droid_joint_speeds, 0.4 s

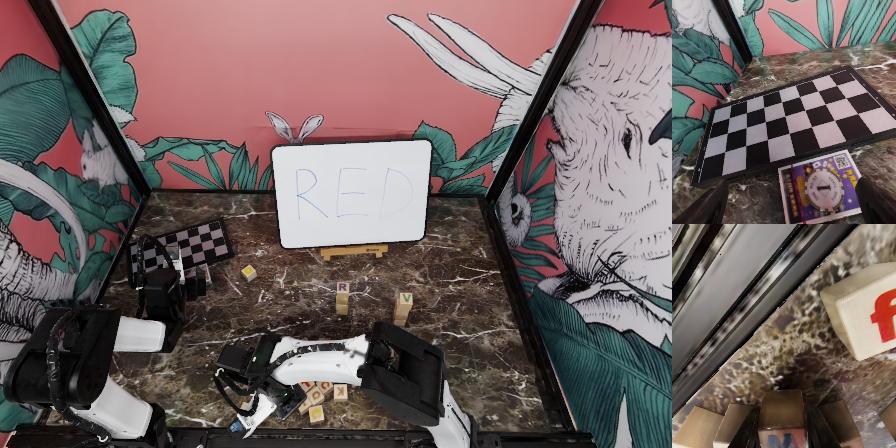R joints 76 116 81 -55 0 -60, 93 53 30, 0 -2 -100, 71 71 -1, 30. L joints 0 92 22 45 -20 7, 380 351 85, 87 31 -40, 23 -95 -23, 93. Camera -120 -50 893, 64 -1 -77, 1 -100 2

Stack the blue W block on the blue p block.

[-0.01, -0.14, 0.22, -0.36, 0.00, 0.03, 1.00, 0.00, 0.00, 0.00, 0.00, 0.00, 0.00, 0.00]
